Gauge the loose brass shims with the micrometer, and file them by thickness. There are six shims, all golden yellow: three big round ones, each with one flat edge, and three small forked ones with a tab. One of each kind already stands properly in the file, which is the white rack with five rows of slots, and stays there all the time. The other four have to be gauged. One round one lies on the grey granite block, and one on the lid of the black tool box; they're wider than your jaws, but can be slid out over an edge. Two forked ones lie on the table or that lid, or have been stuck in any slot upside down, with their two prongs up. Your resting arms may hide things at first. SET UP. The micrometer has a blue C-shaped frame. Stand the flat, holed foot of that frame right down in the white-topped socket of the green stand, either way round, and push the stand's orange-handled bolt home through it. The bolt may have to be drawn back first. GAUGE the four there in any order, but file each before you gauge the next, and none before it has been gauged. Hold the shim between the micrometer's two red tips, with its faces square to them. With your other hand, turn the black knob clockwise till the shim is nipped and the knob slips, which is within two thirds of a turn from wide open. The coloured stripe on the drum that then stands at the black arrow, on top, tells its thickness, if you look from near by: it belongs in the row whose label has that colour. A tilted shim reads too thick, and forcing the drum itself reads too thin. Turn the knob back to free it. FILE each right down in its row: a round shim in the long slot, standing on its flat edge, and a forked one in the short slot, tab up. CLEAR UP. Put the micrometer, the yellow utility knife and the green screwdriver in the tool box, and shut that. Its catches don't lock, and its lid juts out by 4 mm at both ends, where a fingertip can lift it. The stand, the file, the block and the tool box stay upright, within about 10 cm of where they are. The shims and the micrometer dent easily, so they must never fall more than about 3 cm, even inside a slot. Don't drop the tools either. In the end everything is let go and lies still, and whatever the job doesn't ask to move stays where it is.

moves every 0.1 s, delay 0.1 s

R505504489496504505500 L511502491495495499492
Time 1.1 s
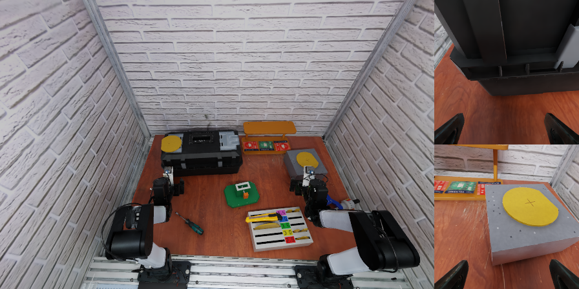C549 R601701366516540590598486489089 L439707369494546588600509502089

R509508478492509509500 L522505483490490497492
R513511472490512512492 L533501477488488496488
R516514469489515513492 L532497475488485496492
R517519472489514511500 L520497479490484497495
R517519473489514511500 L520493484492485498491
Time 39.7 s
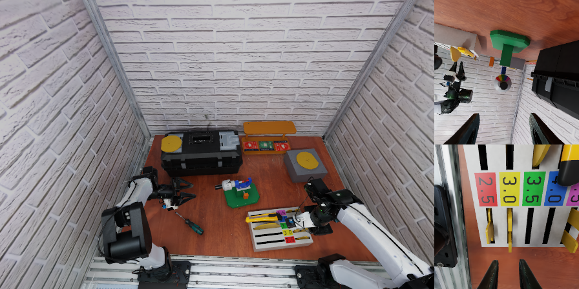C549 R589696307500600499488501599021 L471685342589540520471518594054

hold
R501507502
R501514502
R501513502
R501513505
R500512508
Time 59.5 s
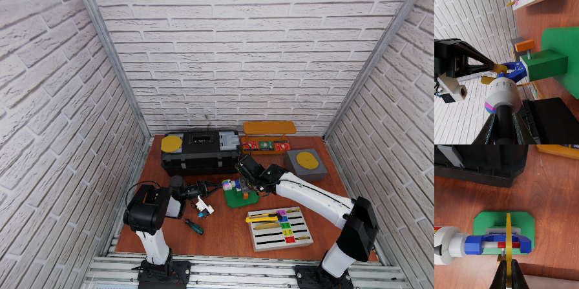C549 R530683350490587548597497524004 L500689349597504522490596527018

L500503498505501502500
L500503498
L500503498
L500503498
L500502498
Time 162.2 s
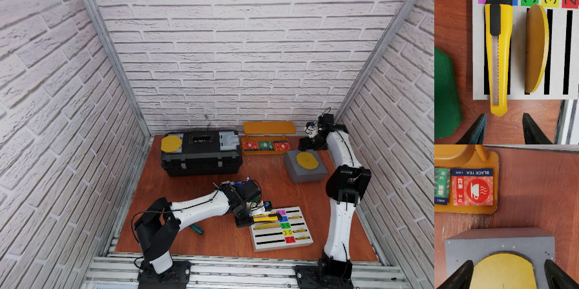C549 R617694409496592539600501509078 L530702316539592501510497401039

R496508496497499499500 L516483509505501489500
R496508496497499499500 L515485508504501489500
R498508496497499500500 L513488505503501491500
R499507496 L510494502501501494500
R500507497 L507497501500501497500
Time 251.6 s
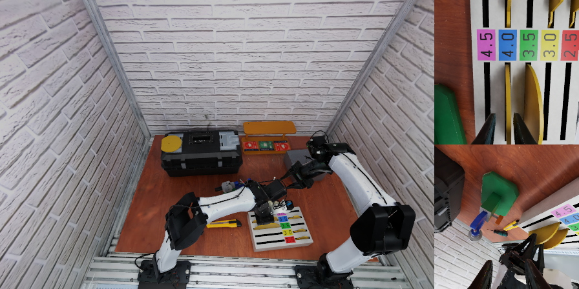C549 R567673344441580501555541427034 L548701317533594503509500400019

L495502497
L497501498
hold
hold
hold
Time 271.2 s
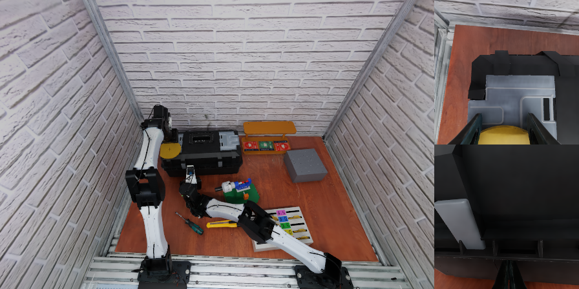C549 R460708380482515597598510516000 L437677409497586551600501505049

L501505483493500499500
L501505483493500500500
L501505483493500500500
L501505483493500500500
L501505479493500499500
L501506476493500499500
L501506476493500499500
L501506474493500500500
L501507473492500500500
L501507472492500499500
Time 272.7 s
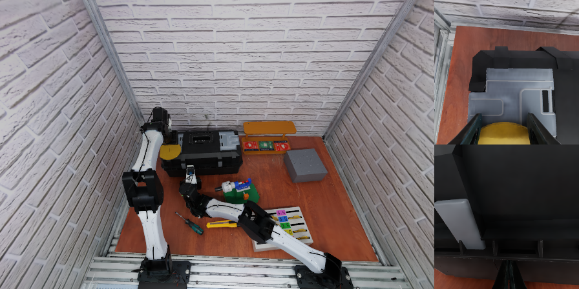C549 R460708380482515597598510516000 L438677407496584554600501505049

L501508472489499499500
L501509473489499499500
L501509473489499499500
L501509473489500499500
L501509473489500499500
L501509473489499499500
L501509473489499499500
R501499491 L501503487494500499539
R501497482 L500497502498500500539
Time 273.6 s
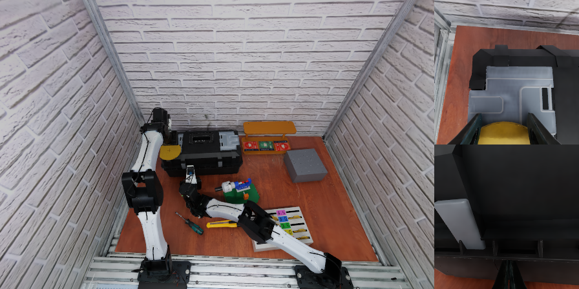C549 R460708380482515597598510516000 L437677406496584554600501506067

R503497481 L500495508501500500521
R500473479 L501489513505501500500
R496447479503500506500 L501483512508501500500
R497430480503501508500 L500477513510501501500
R499425481503501508500 L500471515513501501500
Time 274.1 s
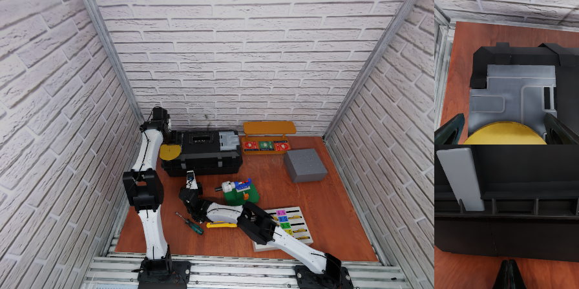C549 R461711374482519597598504517000 L437677406496586551600501506088

R505439481498500502514 L500459515513501502500
R511458480493498495508 L500446515513501502500
R517475480487496488510 L499442512516505508493
R521484479483493484500 L498442506520508514493
R524483477480490484511 L498450497521511519488
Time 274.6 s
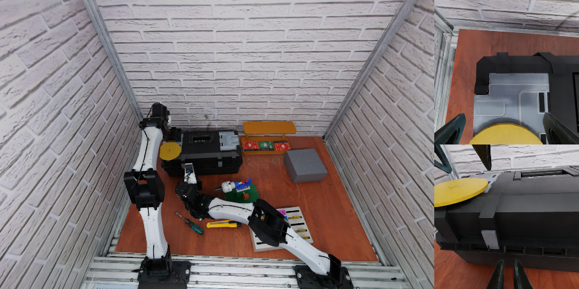C549 R464689368481525595598503519012 L437675407495585552600505502082

R528481476478488484508 L497441497525513521492
R533477478479488486512 L496432498528512521488
R536476479480488487509 L495434497527511520492
R538481483482490489505 L495437498526509518495
R539484483482489489508 L498436499527510517492
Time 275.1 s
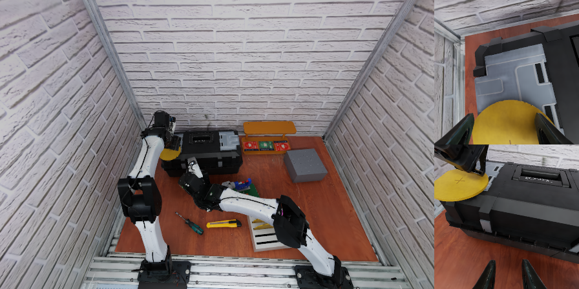C549 R474677362474548584595495532028 L437674399488580559596525487066

R540487481482489489508 L499437497527510517492
R539488480483488489505 L500436497527510516500
R541485480483488490505 L500436496527509516492
R542484479484487490500 L500436496527509516492
R542484478484487490500 L501438495527509516500
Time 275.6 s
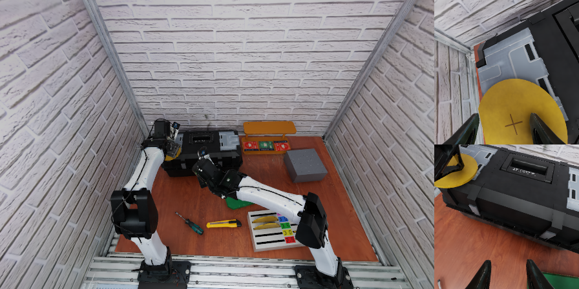C549 R487669359471565571590493543040 L438673392484573567588542476052

R542482477484487490500 L501437495527509515492
R542481476484487491500 L501436495528509515492
R542476476485486492500 L501436495528509515500
R532479479489489495500 L500438500526507511500
R532477479489489496500 L501438500526507511492
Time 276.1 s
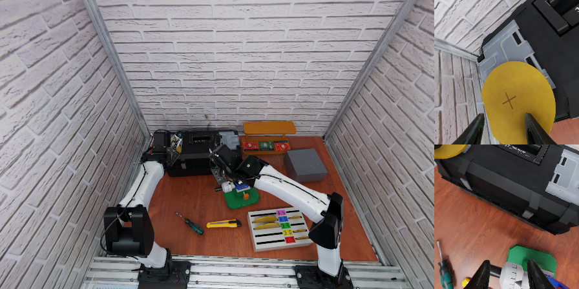C549 R501663355471577556584493553040 L438672386482565574577556469044

R534477478488488496500 L501439498526507511492
R539475477487487495500 L502442492526508513500
R533479480490489496500 L502441496525506510500
R528473488495493500500 L502439497527507511492
R524469495498496503500 L502440496528507512492
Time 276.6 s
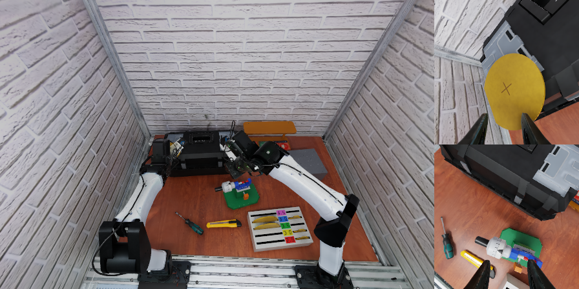C549 R514655353470585544579496561040 L439670381482557580565568466033

R522463503501498505500 L502443492527508513500
R517470501501499504500 L503441490529509515500
R511484497 L504439489532511518500
R505498491498497500500 L504442488533512520500
R502501490498497500500 L505443489534512521500
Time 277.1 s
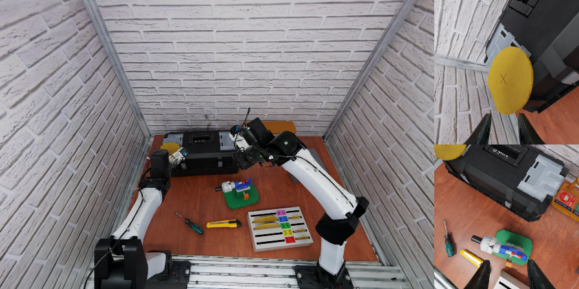C549 R519645356466582546580499561040 L439672373483546587547582466029

R501500492498497500500 L505442493536512521500
R502498492 L505441494537512521500
R502496493 L505440495538512521500
R502496495 L505438496538512521500
R501497497 L503438498539511521500
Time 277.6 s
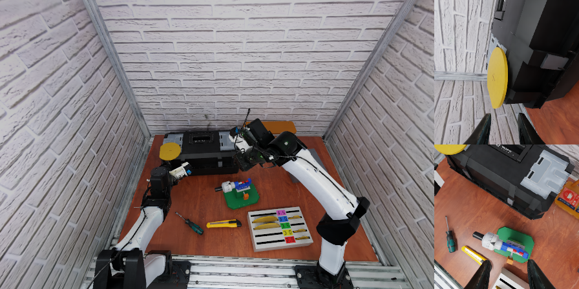C549 R519645354465582545578500562040 L440677369490529595521594474029

R500501498 L503439498539510522500
R500504500 L502448500533508517500
R499503501 L501452500527505512500
R499503501 L500451501523504507500
R499502501 L499452500521502504500
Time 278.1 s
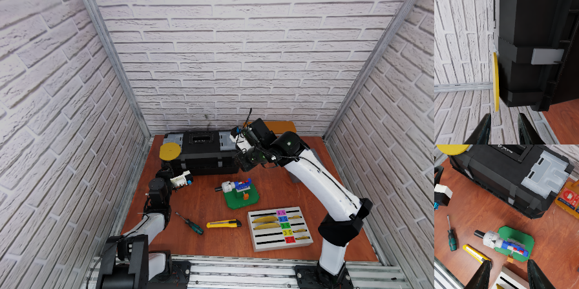C549 R520645353465583544578500563040 L440679369495515599503599485029

R499502501 L498458500519502503500
R499502501 L498463499517501502500
R499502501 L498464499516501502500
R499502501 L498462499516501502500
R499502501 L498462500516501502500
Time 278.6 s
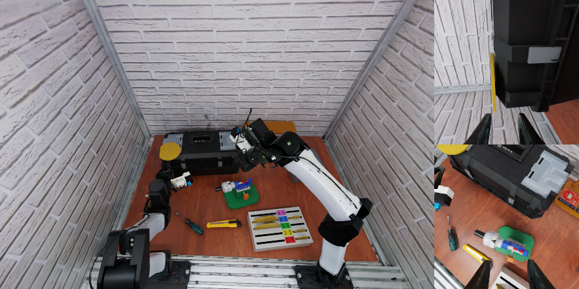C549 R520645353465583544578500563040 L440681369495515599501599485029

R499502501 L498462500516501501500
R499502501 L499460500516501501500
R499502501 L499457500517501501500
R499502501 L499455500517501501500
R499502501 L499455500517501501500
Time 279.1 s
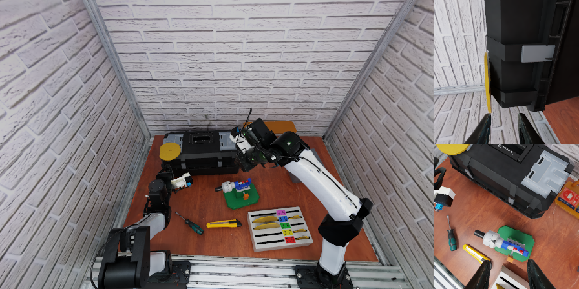C549 R520645353465583544578500563040 L440683369495516599500599484029

R499502501 L499456500517501500500
R499502501 L500457500517501500500
L501462500515501500500
L501472500511500500500
L500483500507500500500
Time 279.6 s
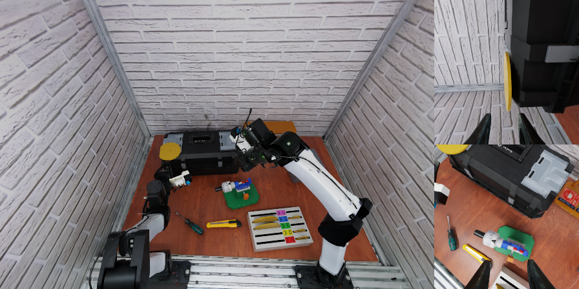C549 R520645353465583544578500563040 L440674369496505600499600495029

L499491500504500500500
L499496501
hold
hold
L500502501
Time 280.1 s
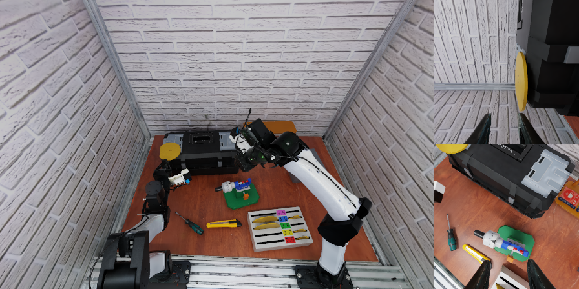C549 R520645353465583544578500563040 L439671369496500600499600500029

L500502501
L500502501
L500502501
L500502501
L500502501
L500502501
L500502501
L500502501
L500502501
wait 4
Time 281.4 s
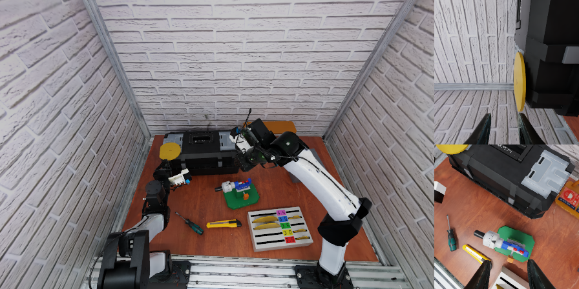C549 R520645353465583544578500563040 L439672370496501600499600499029

hold
L498506502
L496512505
L495514506500499500500
L495509505
L497500503504500500500
L497497501505500500500
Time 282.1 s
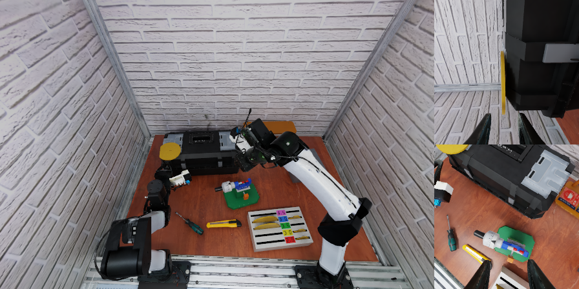C549 R519645353465583544578500563040 L438679372495506600500600494029

L498494506505500500500
L498493512504500500500
L498492516504501500500
L499490515504501500500
L499492512503501500500
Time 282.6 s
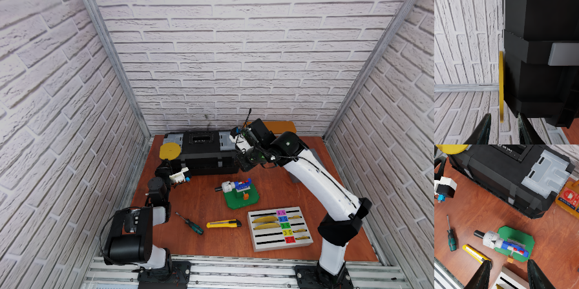C549 R519645353465583544578500563040 L437679377495504600500600496029

L500494506
L500495506
L500497506
L500498508
L500498508
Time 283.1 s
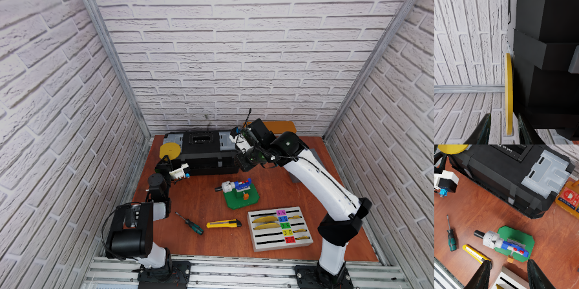C549 R519645353465583544578500563040 L437677380495502600500600498029

L500499506
L500500503
hold
L501502500
L500502500
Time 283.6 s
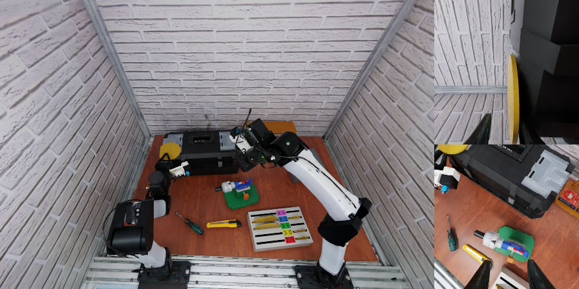C549 R519645353465583544578500563040 L437676382495501600500600498029

L500502500
L500502500
hold
hold
hold
hold
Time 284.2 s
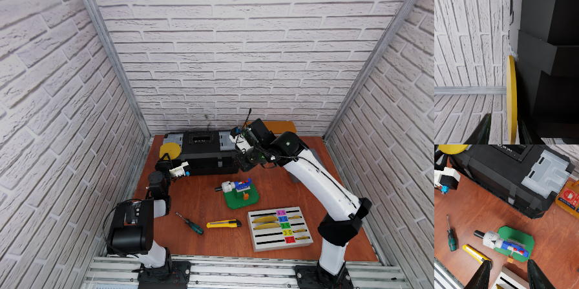C549 R519645353465583544578500563040 L437677382496502600500600498029

L500503499500499500489
L500506499500499500489
L500505499500499500486
L500502499501499500491
L500498498502499501485
